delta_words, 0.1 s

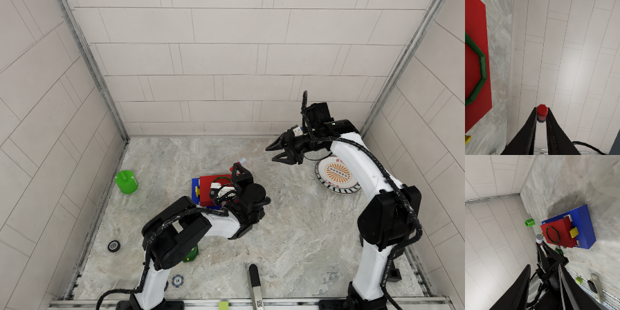R 137 627 544, -79 60 16, 53 79 -32, 41. L 19 686 529, -29 0 96, -13 -99 -4, 13. Camera 886, 1 76 65, 100 -1 0

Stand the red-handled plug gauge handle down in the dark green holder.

R right 0 close 1 L right 31 up 16 away 3 tipaway 5 cw 4 tipright 7 close 13
